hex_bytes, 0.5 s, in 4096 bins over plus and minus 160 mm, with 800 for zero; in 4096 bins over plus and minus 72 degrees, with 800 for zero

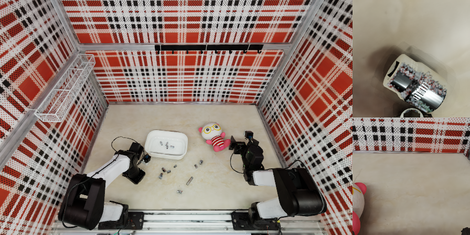R 358 770 492, 7 22 97, 100 -4 -6, 87. L -212 870 301, -1 100 -2, 83 0 -56, 16. Camera 886, 0 77 64, 100 0 0

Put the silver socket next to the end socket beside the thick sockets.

8008008008008008000007FF7F38008027FE7FCAA6
